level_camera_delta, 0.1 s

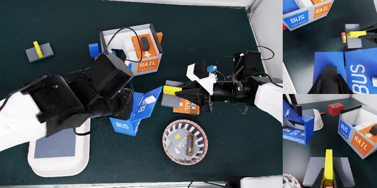R 164 587 298, -88 44 19, 23 3 97, 12. L 6 537 239, 43 81 40, 90 -34 -28, 22. Camera 714, 8 90 44, 100 -9 0

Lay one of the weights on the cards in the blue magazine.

R475471448496489496488 L500500500500500500478
